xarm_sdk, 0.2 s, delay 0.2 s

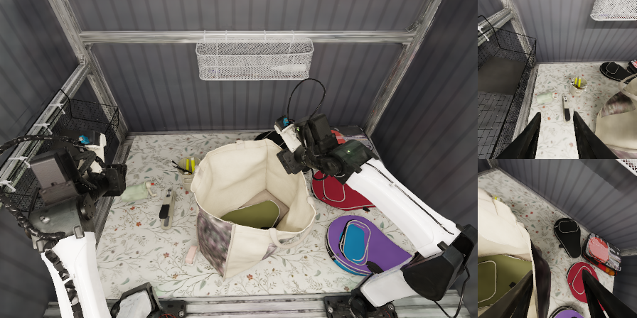R 363 -112 300, 72 19 -67, 49 -83 29, 69. L 264 357 359, 86 0 -52, 0 -100 0, 45. Camera -137 53 865, 64 -2 -77, -2 -100 0
right.set_servo_cartesian([363.5, -111.9, 299.9, 156.8, -43.5, 47.0])
right.set_gripper_position(625)
left.set_servo_cartesian([263.8, 356.9, 358.6, 179.8, -58.9, 0.0])
left.set_gripper_position(403)

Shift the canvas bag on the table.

right.set_servo_cartesian([363.0, -111.8, 299.4, 156.9, -43.8, 47.0])
right.set_gripper_position(0)
left.set_gripper_position(410)
